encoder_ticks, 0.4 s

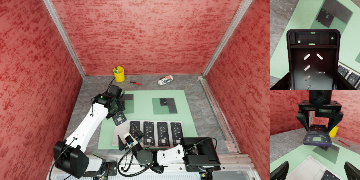R joints 88 113 49 62 58 -9, 162 137 167, 87 49 -1, 48 -85 20, 94. L joints -22 82 76 -66 -6 -50, 288 205 185, 31 -1 -95, 44 -88 16, 74. Camera -86 87 883, 61 -1 -79, -4 -100 -2
3050,3330,2611,2754,2707,1944,94,1795,2980,2913,1294,1982,1481,74

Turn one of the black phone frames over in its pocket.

3030,3340,2639,2739,2704,1946,94,1802,2982,2917,1290,1993,1472,67
